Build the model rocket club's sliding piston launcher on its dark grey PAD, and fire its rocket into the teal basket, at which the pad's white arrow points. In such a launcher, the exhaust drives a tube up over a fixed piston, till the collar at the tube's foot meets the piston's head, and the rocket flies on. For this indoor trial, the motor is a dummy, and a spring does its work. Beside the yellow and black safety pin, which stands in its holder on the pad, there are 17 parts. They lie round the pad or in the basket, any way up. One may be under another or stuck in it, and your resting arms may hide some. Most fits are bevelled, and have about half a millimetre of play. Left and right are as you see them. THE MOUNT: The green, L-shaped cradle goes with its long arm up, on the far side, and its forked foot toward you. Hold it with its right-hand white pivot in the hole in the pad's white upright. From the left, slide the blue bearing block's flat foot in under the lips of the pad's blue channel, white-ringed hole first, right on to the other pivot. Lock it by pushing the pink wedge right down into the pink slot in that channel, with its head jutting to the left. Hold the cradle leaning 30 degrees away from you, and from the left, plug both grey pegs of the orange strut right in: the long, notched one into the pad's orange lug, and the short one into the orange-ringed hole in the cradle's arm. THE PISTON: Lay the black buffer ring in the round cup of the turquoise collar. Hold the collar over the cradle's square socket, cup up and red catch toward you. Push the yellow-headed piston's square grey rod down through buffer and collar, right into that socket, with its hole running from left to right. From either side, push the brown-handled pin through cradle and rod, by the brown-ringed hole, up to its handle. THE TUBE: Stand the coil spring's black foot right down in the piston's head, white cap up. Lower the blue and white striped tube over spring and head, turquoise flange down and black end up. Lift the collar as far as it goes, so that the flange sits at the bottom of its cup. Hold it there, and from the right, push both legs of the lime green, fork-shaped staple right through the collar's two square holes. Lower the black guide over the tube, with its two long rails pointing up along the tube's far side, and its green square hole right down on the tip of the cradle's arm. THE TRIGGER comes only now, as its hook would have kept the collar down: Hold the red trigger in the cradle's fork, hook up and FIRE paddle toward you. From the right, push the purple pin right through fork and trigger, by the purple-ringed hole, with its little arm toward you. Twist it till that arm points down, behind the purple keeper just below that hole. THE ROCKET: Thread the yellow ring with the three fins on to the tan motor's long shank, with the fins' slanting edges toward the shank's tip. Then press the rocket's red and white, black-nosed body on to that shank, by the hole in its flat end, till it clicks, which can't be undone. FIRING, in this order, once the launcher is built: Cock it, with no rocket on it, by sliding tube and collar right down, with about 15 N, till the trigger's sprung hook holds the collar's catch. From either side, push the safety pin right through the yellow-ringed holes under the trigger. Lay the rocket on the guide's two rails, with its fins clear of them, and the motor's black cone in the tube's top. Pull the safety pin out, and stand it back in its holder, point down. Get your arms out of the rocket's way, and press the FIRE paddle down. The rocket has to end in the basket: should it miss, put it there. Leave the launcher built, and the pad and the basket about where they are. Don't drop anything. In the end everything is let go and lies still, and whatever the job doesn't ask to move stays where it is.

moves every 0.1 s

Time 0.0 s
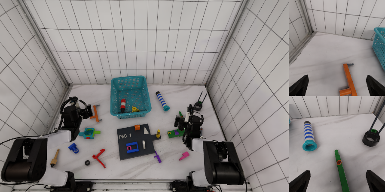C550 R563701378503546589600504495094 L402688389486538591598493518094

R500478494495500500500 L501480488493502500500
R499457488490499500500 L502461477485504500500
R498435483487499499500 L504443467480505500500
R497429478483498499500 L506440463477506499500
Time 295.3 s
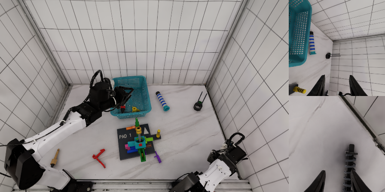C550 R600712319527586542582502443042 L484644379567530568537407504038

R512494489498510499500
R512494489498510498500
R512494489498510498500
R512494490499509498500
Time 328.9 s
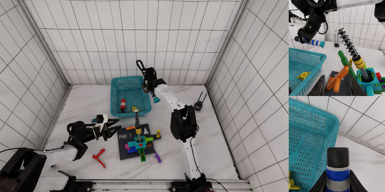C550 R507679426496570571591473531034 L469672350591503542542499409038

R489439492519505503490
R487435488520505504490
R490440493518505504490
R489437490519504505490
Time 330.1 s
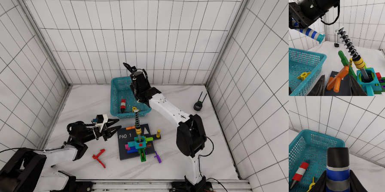C550 R491655410489545589593472525034 L469672350591503542542499409038

R494440479518504513490
R494440472519504514490
R496445479516504512490
R497442477517504514490
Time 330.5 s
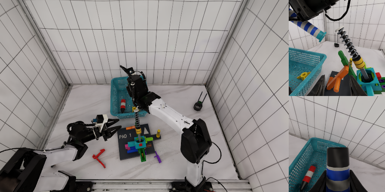C550 R486647403485535592594476524034 L469672350591503542542499409038

R500442475517504516490
R500443468517503517490
R498440463518502519490
R501439464518502520490
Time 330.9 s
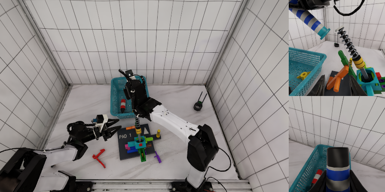C550 R483640393480524595595482524034 L469672350591503542542499409038

R505444468517503519490
R507449474514504517490
R508456483512505515490
R509465485510505513490
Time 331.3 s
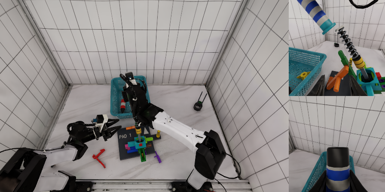C550 R482632385477514596596489524034 L469672350591503542542498409038

R511472486508504512490
R511475485507504511490
R510472485507503511490
R510471486508503511490
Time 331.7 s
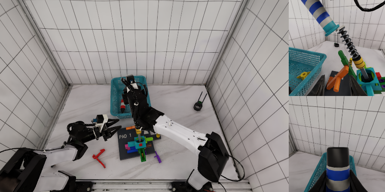C550 R482633382477511597597492524034 L469672350591503542542498409038

R510473487507503510490
R510476488507503510490
R508478488506503509490
R507480490505503507490
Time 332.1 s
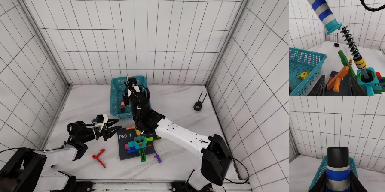C550 R483630379477506597597496524034 L469672350591503542542498409038

R507482493503503506490
R507483495503503505490
R507484496502503505490
R507484496502503505490
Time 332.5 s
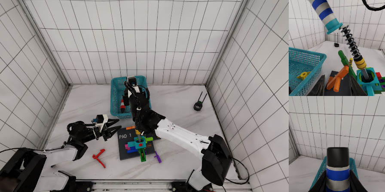C550 R483630379477505597597497523034 L469672350591503542542498409038

R507484496502503505490
R506484496502502504490
R505486498502502503490
R504489499502501502490
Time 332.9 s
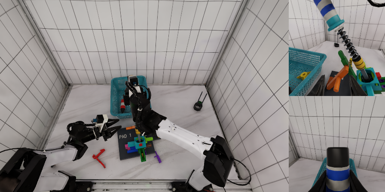C550 R485628377479503598598499521034 L469672350591503542542499409038

R501493500
R500494500
R500494501
R500495500
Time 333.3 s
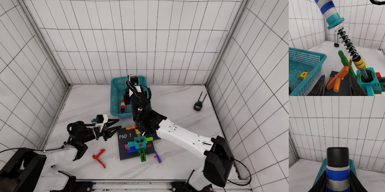C550 R485627377479502598598500521034 L469672350591503542542499409038

R500497500
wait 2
R499501499
R498503497
R497505495500499501490
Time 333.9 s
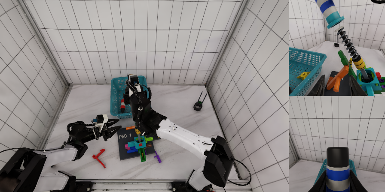C550 R485626377479502598598500521034 L469672350591503542542499409038

R496507494
R497508495
R499510498
R500511499
